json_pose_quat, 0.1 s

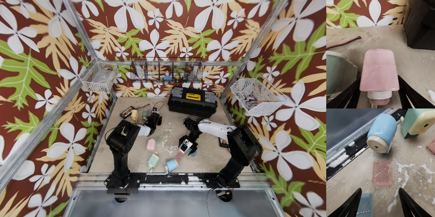R 173 -86 58, -46 40 -79, 68 73 -2, 77. L 459 126 43, 83 -7 -56, -9 -100 -1, 71. Camera -44 63 795, 63 0 -78, 0 -100 0
{"right": {"position": [0.173, -0.086, 0.058], "rotation": [0.305, -0.348, -0.880, -0.108], "gripper": 0.077}, "left": {"position": [0.459, 0.126, 0.043], "rotation": [0.015, 0.881, -0.043, 0.470], "gripper": 0.071}}

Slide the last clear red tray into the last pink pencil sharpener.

{"right": {"position": [0.167, -0.075, 0.039], "rotation": [0.303, -0.352, -0.878, -0.119]}, "left": {"position": [0.459, 0.126, 0.046], "rotation": [0.021, 0.879, -0.044, 0.474], "gripper": 0.070}}
